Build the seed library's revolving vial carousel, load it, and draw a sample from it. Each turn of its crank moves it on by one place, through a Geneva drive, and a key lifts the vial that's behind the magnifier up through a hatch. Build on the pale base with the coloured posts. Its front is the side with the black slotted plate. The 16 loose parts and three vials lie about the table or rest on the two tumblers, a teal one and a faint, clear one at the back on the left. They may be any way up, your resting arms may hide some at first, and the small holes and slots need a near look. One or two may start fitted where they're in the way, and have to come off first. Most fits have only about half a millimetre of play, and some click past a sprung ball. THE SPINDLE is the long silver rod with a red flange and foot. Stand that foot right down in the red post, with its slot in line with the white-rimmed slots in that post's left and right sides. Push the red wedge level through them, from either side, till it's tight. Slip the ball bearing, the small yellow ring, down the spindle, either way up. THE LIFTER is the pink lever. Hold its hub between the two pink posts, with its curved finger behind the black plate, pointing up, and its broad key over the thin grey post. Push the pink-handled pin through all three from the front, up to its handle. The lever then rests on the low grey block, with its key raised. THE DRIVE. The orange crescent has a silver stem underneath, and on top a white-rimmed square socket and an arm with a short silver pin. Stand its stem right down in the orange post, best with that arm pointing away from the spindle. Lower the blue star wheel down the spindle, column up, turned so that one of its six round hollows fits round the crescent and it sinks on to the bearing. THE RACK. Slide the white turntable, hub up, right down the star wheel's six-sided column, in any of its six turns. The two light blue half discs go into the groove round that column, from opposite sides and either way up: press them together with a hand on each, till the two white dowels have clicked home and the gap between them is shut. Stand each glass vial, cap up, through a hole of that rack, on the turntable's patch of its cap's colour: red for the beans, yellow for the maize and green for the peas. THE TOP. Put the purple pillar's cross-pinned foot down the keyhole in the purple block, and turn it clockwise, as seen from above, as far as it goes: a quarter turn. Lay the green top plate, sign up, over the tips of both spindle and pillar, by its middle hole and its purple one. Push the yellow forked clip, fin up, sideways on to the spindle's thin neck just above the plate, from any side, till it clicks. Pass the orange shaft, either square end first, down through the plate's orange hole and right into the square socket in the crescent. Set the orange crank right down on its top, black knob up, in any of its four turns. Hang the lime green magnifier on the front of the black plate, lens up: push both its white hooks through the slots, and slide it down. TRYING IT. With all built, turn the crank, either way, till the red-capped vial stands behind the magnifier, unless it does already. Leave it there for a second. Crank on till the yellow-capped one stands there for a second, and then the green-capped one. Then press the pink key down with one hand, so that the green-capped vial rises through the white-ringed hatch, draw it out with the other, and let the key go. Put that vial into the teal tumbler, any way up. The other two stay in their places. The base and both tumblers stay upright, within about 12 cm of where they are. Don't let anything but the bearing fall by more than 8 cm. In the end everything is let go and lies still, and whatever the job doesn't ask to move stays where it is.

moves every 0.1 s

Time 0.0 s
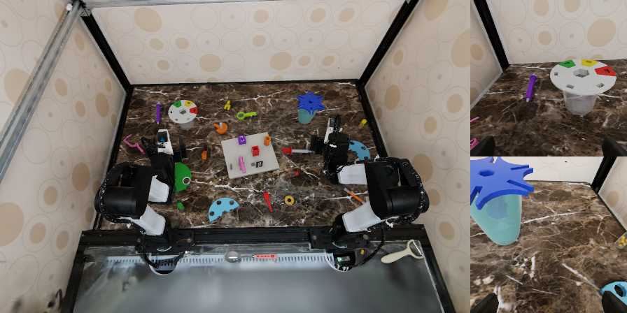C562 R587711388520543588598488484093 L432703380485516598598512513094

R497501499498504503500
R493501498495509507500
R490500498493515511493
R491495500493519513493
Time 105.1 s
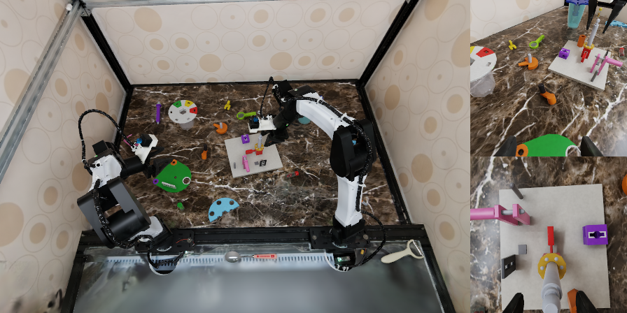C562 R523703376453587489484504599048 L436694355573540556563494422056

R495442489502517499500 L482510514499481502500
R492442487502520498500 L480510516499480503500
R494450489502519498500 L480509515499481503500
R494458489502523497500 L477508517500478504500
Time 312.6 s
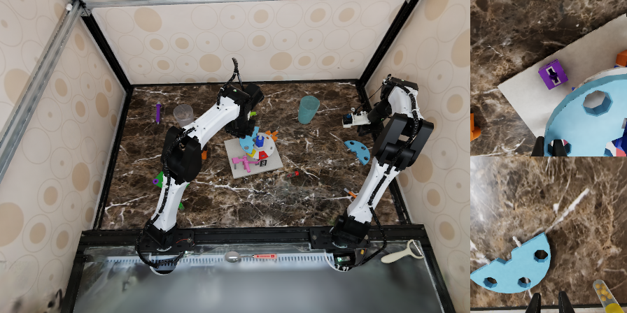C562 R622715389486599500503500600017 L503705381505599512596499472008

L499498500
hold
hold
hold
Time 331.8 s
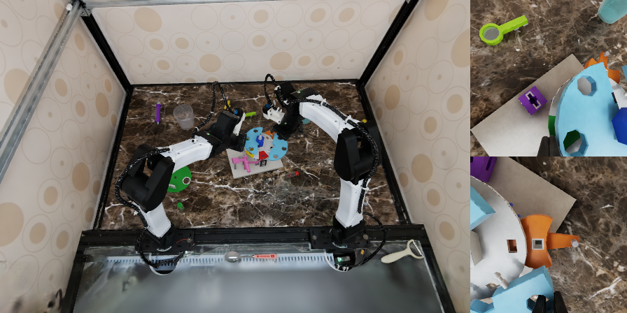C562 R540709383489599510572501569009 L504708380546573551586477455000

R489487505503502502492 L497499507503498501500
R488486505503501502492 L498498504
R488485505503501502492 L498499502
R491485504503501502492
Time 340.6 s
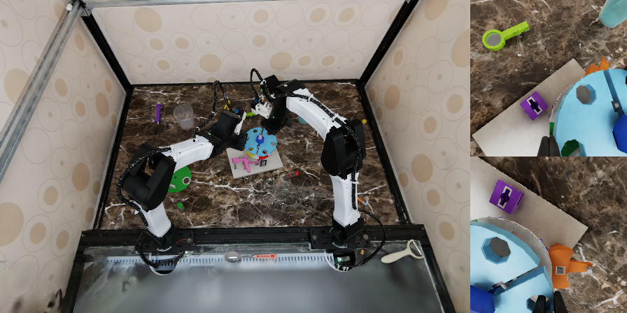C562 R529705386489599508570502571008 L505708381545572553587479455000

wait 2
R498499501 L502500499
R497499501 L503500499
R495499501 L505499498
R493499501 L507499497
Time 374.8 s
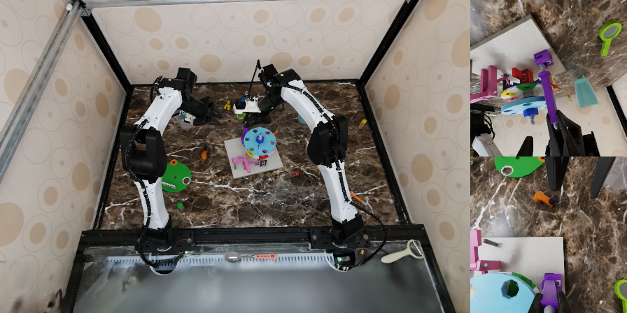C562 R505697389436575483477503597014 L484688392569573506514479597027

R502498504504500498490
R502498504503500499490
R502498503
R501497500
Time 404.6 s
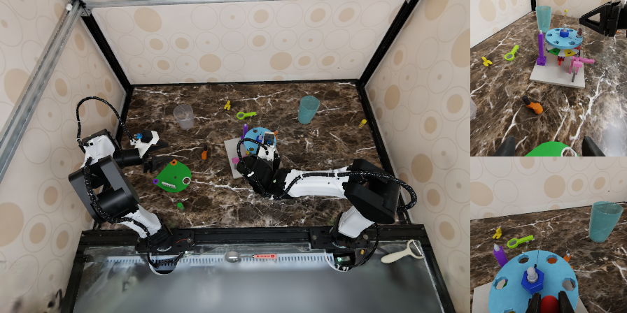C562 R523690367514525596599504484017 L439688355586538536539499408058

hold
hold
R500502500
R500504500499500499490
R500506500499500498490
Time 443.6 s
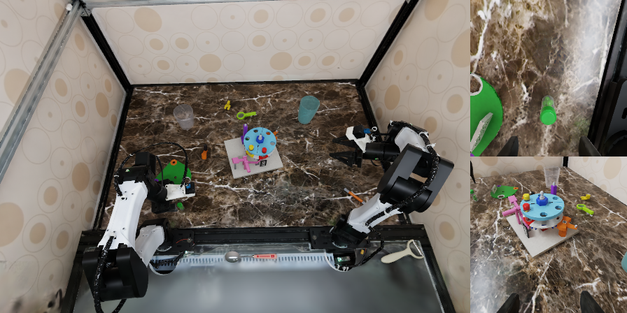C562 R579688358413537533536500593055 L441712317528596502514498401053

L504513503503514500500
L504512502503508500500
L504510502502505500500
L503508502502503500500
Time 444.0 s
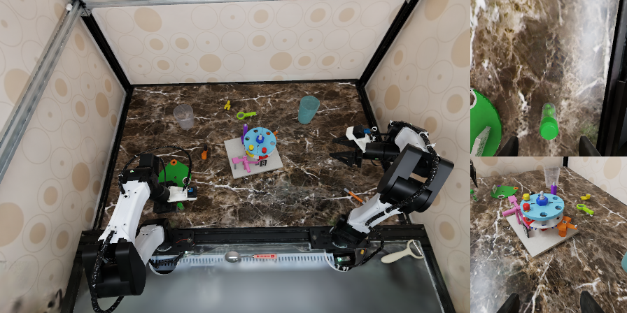C562 R579688358413537533536500593055 L442716317528596502506500400053

L503508502
L503508502
L503509501
L502506501
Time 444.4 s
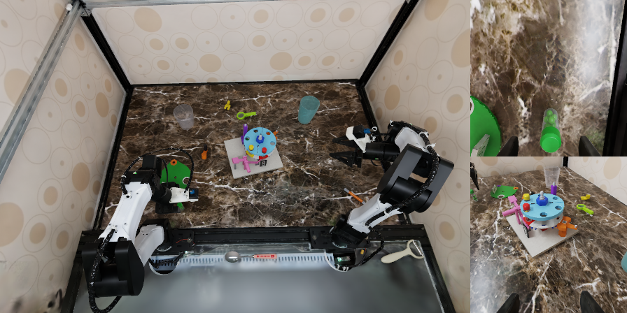C562 R579688358413537533536500593055 L443719318528596503504501400053

L501503500
hold
hold
hold
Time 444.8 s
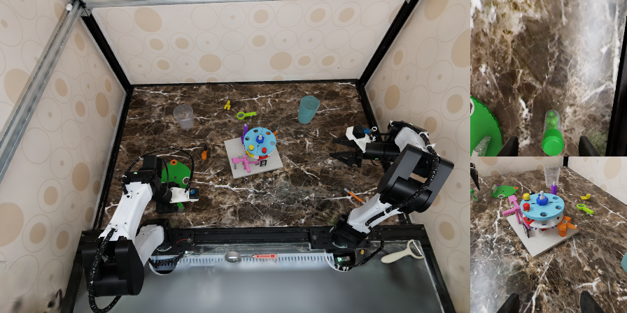C562 R579688358413537533536500593055 L443719318528596503504502400053

hold
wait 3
L501500499499500500460
L501500499499500500460
L500500499499500500468
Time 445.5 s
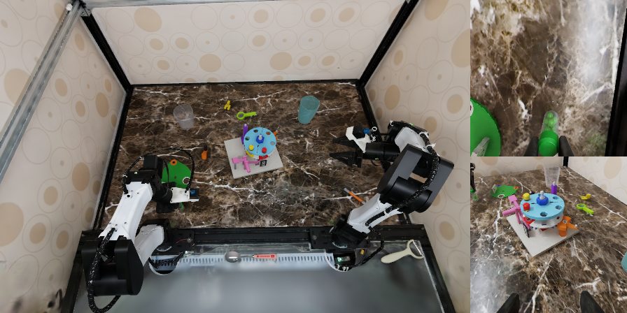C562 R579688358413537533535500593055 L443719318528596503504502400018

L500500499499500500483
L500500499499500500484
L500500499499500500484
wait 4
L502488502
L505476505
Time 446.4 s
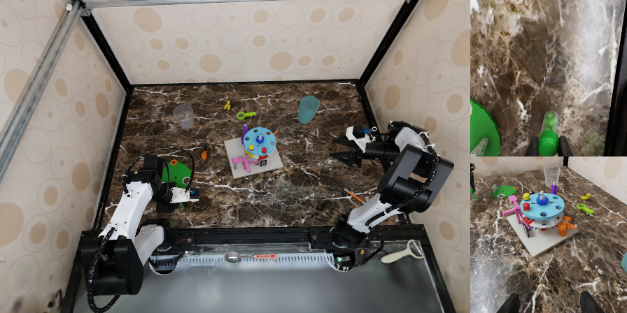C562 R579688358413537533535500593055 L444719318528596501504500400018

L514468516
L522464526502498500490
L527471529501496500490
L528477531500493500490
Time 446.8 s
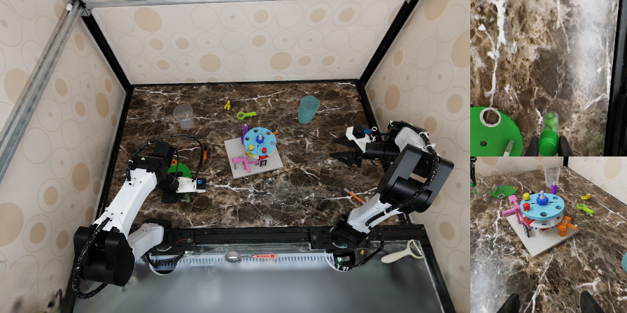C562 R579688358413537533535500593055 L451710323528596498501498400018

L528480534501491500490
L519484528504492500490
L520483531505492500490
L522482533505493501490
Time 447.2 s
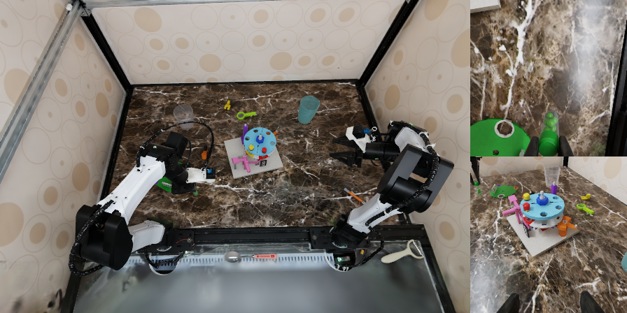C562 R579688358413537533535500593055 L459707329528596496506495400018

L529480540505494501490
L530479542506493501490
L529479542506493501490
L529478542506493501490
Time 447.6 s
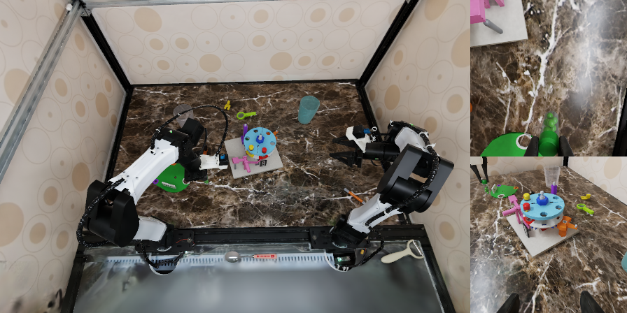C562 R579688358413537533535500593055 L469702339528596497509494401018

L519483532506494501490
L518484530505495501490
L520483531505495501490
L528479538505495501490
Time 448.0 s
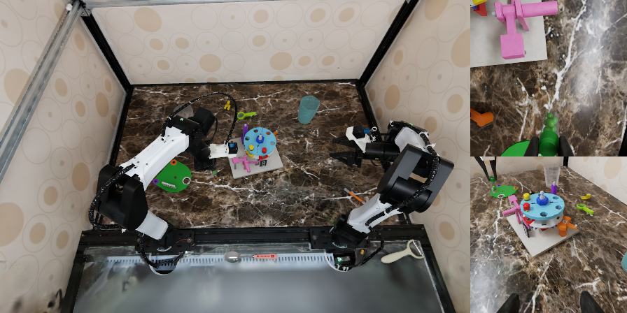C562 R579688358413537533535500593055 L477699347528596498513494401017

L520483530506496501490
L518483528505495501490
L519482529504495501490
L527479536505495501490
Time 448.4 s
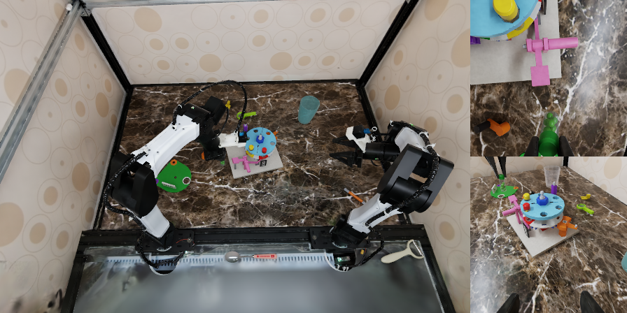C562 R579688358413537533535500593055 L484695355528596499516495401017

L530479539505495501490
L528479536504495502490
L527478535504495502490
L526479534503495502490
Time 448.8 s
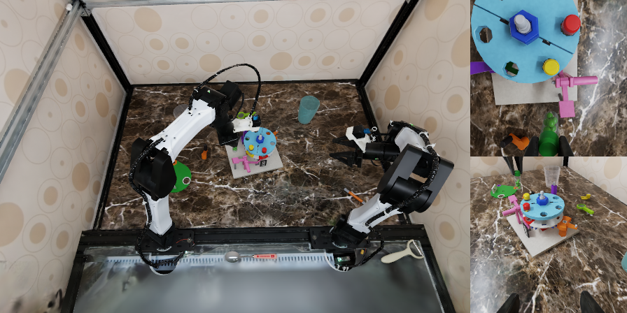C562 R579688358413537533535500593055 L496690366528596501519496402017

L523480530503495502490
L519483526502495502490
L512486519502496502490
L509491516502497503490
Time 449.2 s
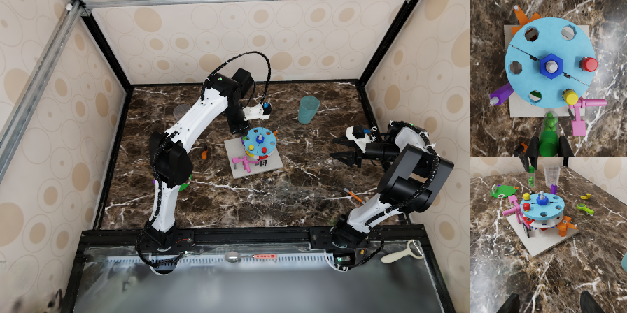C562 R579688358413537533535500593055 L503686374528596502522495403017

L507495514503497503490
L507497514503498502490
L506497513503498502490
L504495512504498501490
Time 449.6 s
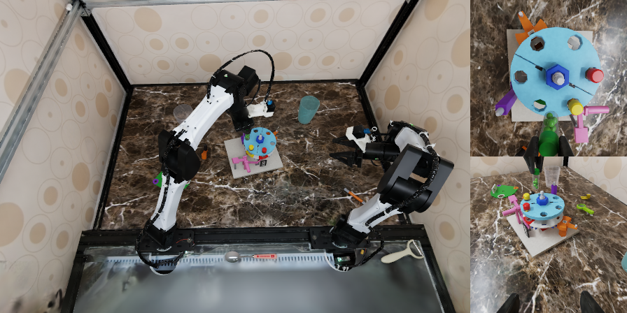C562 R579688358413537533535500593055 L506687376526596501524494403017

L501497510505498501490
L499500507505499501490
L499502507505499501490
L500502508506499500490
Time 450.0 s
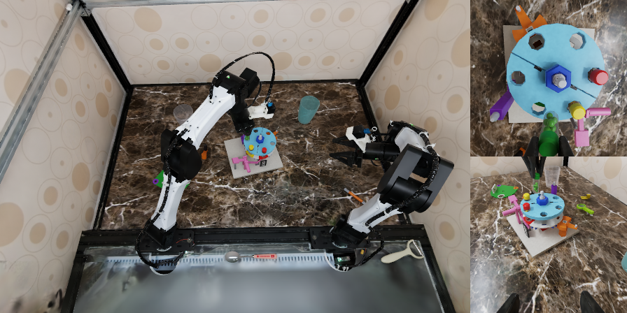C562 R579688358413537533535500593055 L506691376525597498525492403017

L501497510507499499490
L501492511508500498490
L501487511509500498490
L501487510508500498490
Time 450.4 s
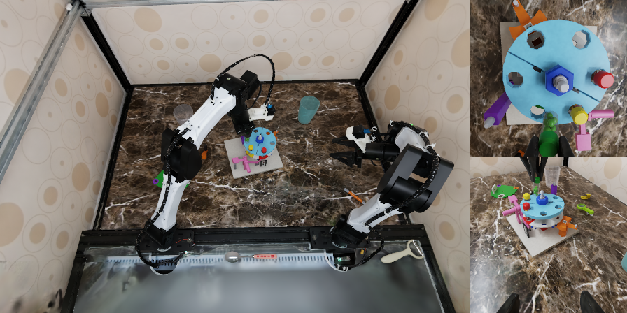C562 R579688358413537533535500593055 L506692376524597498525492403017

L501487510508500498490
L501487510508500498490
L501487510508500498490
L500487509508500498490
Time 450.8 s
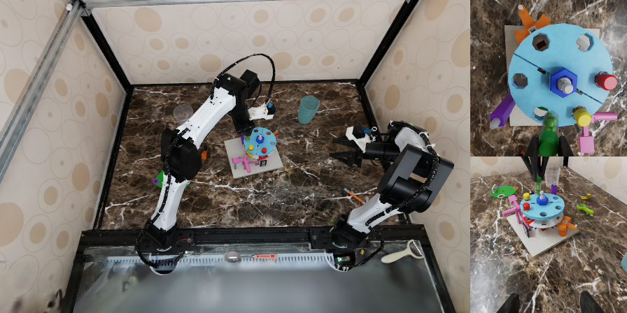C562 R579688358413537533535500593055 L507692377525597501525494403017

L499489506506500499490
L499490503504500499490
L500494501
L500498500
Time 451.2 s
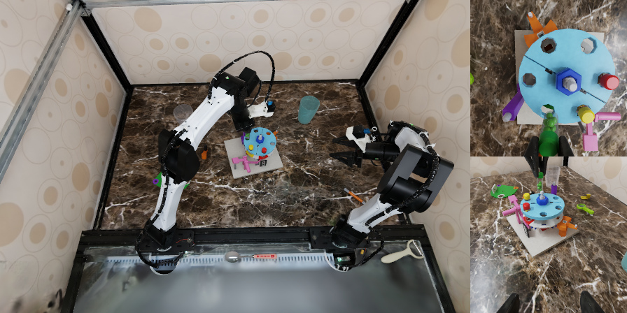C562 R579688358413537533535500593055 L506690378526597505525498403017

hold
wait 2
L500503499501500499490
L499506500502501498490
L499506500502501498490
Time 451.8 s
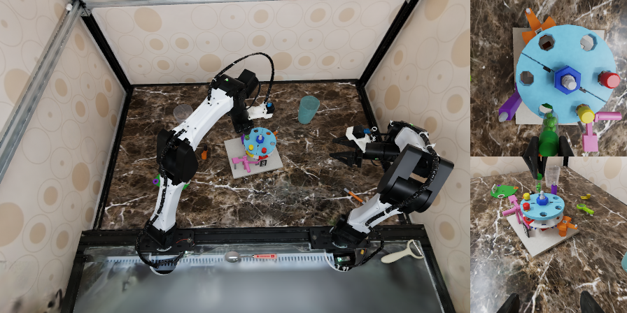C562 R579688358413537533535500593055 L506691377525597505525498403017

L502502503503501498490
L503500504502500498490
L502501503
L501501501
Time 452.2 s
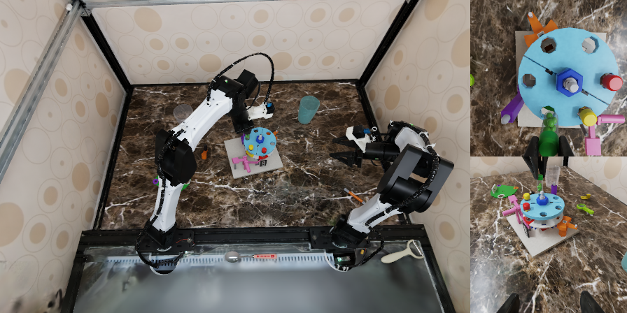C562 R579688358413537533535500593055 L506691378527596507525500403017

L500502500
hold
hold
hold
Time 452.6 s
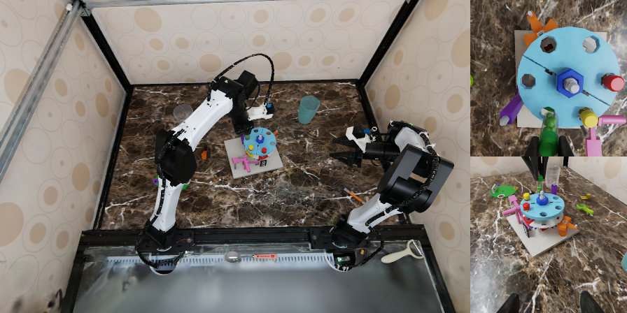C562 R579688358413537533535500593055 L506692378527596507525500403017

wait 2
L500501500
L500503501499501500490
L500505501
L501506501
L501506501
L501506501
L501506500
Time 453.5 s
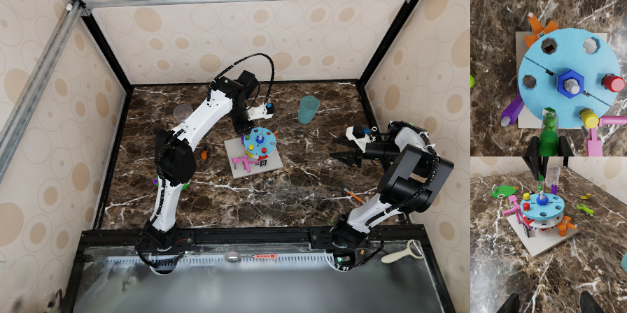C562 R579688358413537533535500593055 L506692378527596507524501403017

L501506500
L500506500
L500506500
L500506500
L500505501
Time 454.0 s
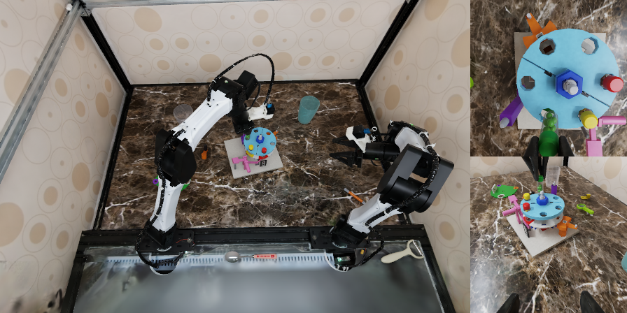C562 R579688358413537533535500593055 L507692378528596507523500403017

L500505501
L500504501
L500504501
L500504501
L499502501
L500501500
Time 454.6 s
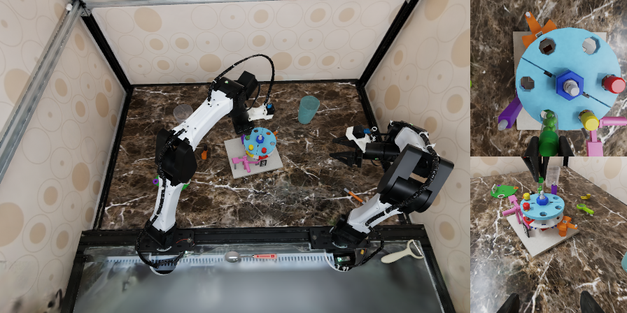C562 R579688358413537533535500593055 L507693378527596506524499403017

L499503500499500501490
L499506500498500502490
L499509500
L500500500500500500490
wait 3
L499503500
L498506499500501501490
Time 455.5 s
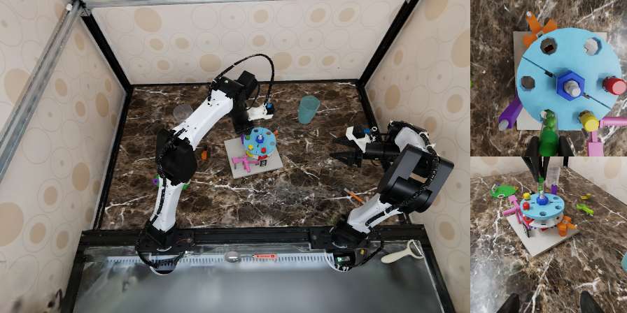C562 R579688358413537533535500593055 L507693379528596506524499403017

L498506499
L500500500500500500490
hold
L500499500
hold
L500498500
L500497500
L499496501503500501490
L499496502505500502490
L498496502505500503490
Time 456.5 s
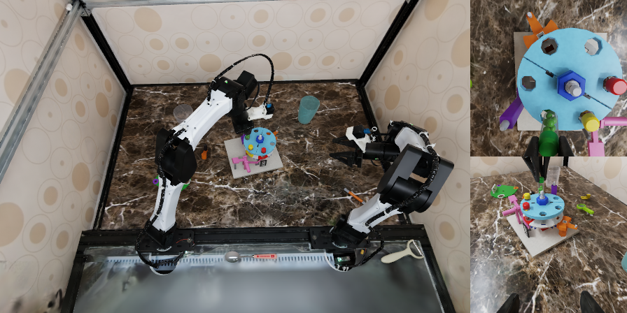C562 R579688358413537533535500593055 L506693379528596506523499403017

L498496501505500502490
L497496502504500502490
L498494500504500501490
L498491500504500501490
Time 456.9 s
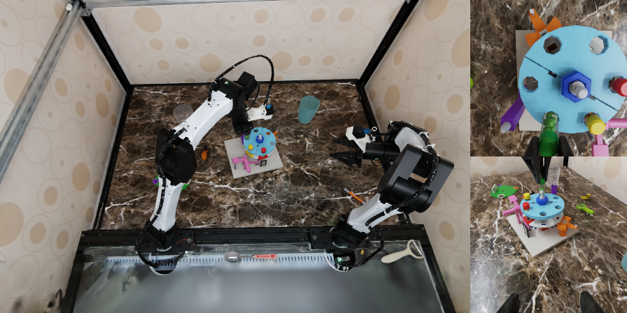C562 R579688358413537533535500593055 L506694379527596507524501403017

L498491500503500501490
L498490499503500500490
L498490500
L498491499
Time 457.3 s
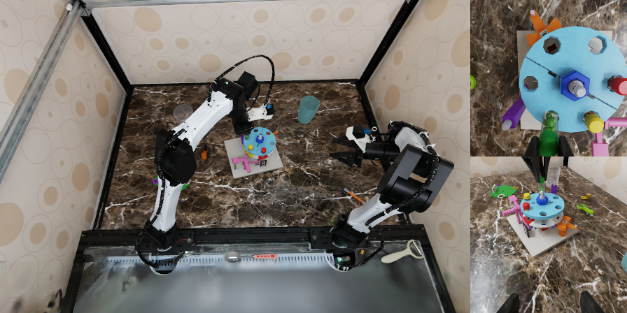C562 R579688358413537533535500593055 L506693379526596510523503403017

L499495500
hold
L501503499
L501504499
L501504499
L501503499
L501503499
L501503499
L501503499
L501503499
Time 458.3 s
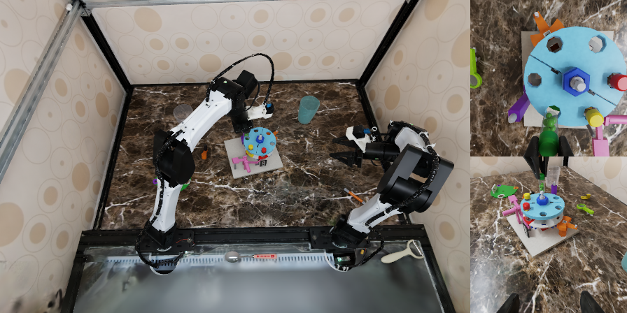C562 R579688358413537533535500593055 L506691380526596511523505403017

L501503499
L501503499
L501503499
L500503500
L500503500
L500503500
L500503500
L500503500
L501505500
L502507499499500501490
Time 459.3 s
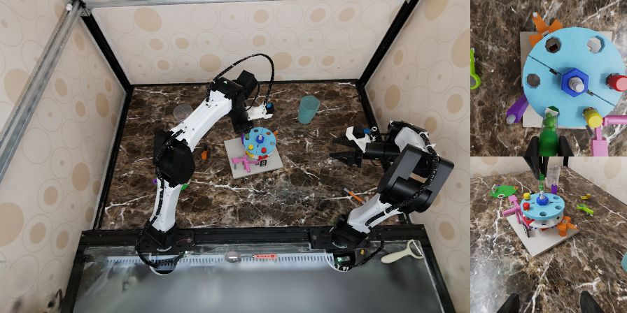C562 R579688358413537533535500593055 L506692379526596510523504403017

L502508500
L502508501499500501490
L502507501
L502507501499500501490
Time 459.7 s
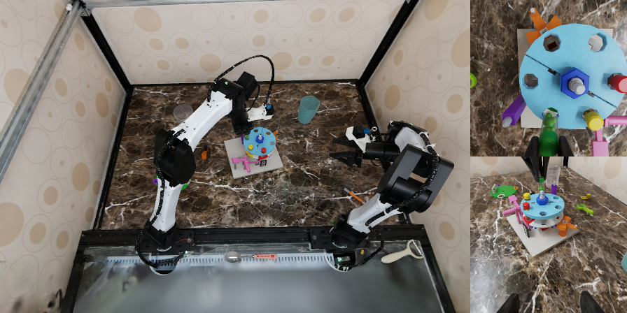C562 R579688358413537533535500593055 L506693379526596509523503403017

L502510501
L502513501
L500500500500500500490
hold
L499498500
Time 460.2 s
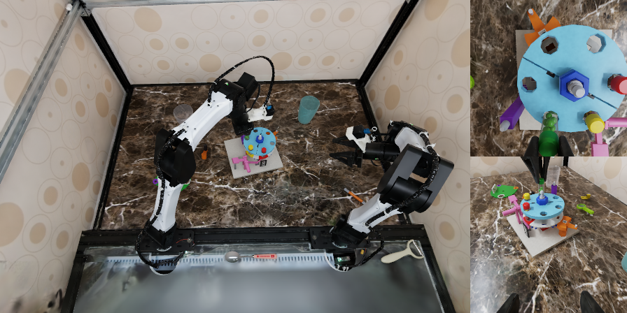C562 R579688358413537533535500593055 L506694379526596508523502403017

L499498501
L499498501
L499500501
L499502501
L500505502
L500507502500500501490
L500510502
L500511502
L500511502
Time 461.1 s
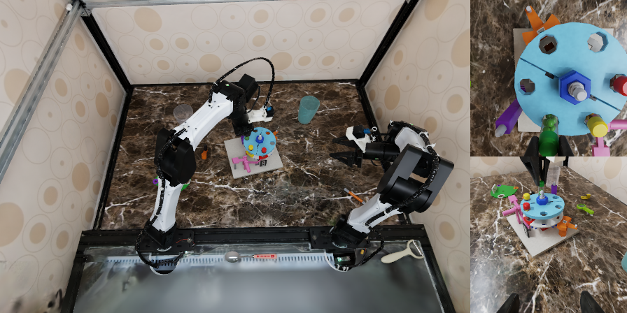C562 R579688358413537533535500593055 L506696379526596507523501403017

L500510502
L500510503
L499509502
L499509502
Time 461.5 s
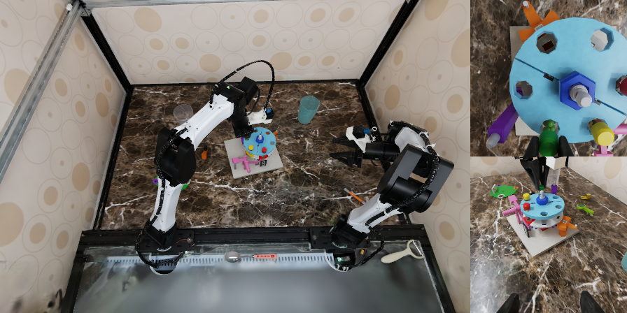C562 R579688358413537533535500593055 L506699379526596507523501403017

L500509503
L499508502
L499505502
L499501503
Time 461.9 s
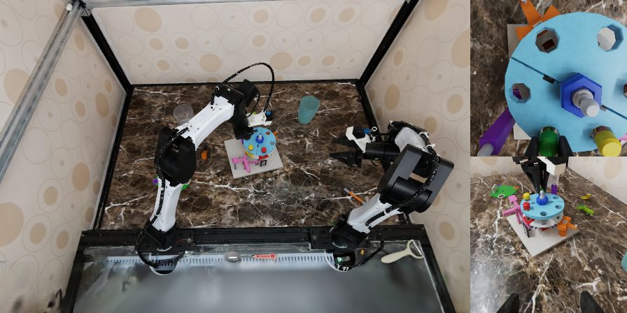C562 R579688358413537533535500593055 L506701379526596507523501403017

L499499502
L499499502
L499499502
L499499502
L499499502
L500500500500500500490
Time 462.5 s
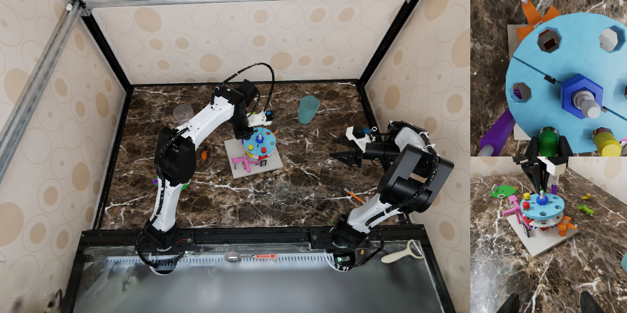C562 R579688358413537533535500593055 L506702379526596507523501403017

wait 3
L500500500500500500514
L500500500500500500514
L500500500500500500512
hold
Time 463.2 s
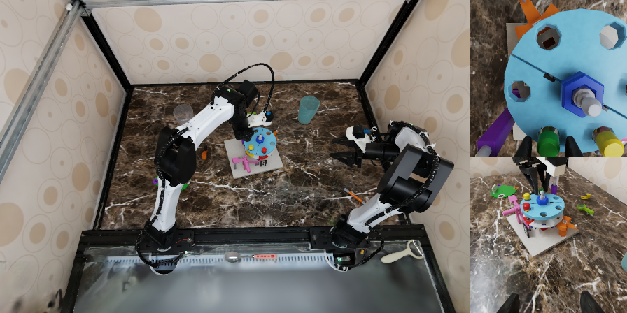C562 R579688358413537533535500593055 L506702379526596507523501403030

L501498501
L501498501
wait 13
L498492499501500499500
L497483499503500498500
L493469497502500499500
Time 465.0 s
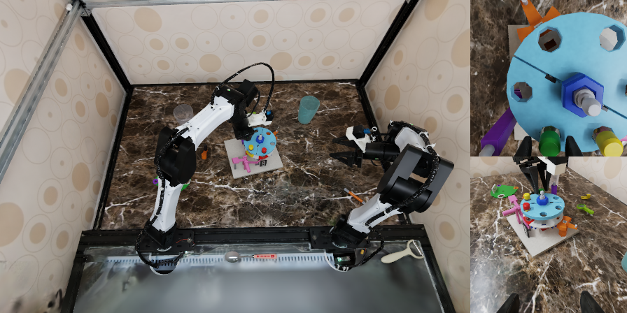C562 R579688358413537533535500593055 L506701379526596507523501403030

L489455494500500500500
L483459491500493500500
L475475486498485500500
L468496480496477502500
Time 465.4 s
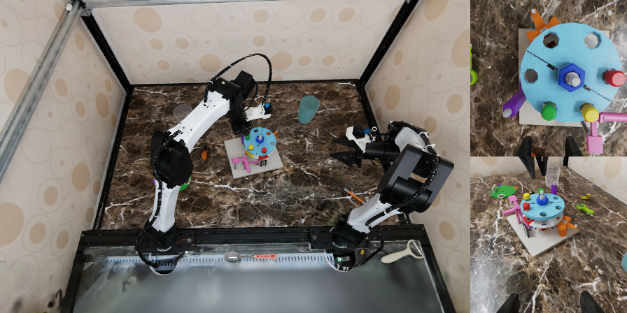C562 R579688358413537533535500593055 L503691377526596509528501404030

L467503482497472501500
L471503488500470500500
L473502493502469498500
L474501496503468498500
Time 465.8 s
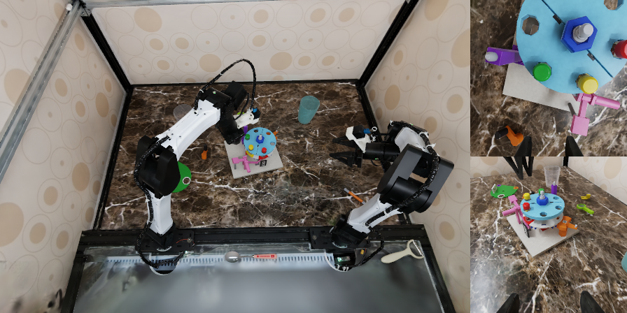C562 R579688358413537533535500593055 L495694370521597511551499414030

L474503495504468498500
L474503495504467498500
L474504494503467498500
L473503495503467498505
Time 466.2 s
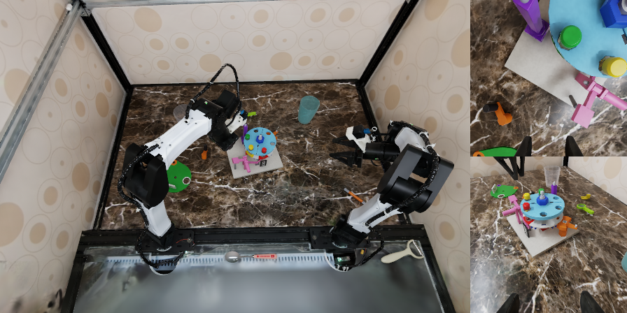C562 R579688358413537533535500593055 L488696366517597517573499432031

L472505494503467498505
L471506492503467499500
L471506492503467499500
L471506492503467499500
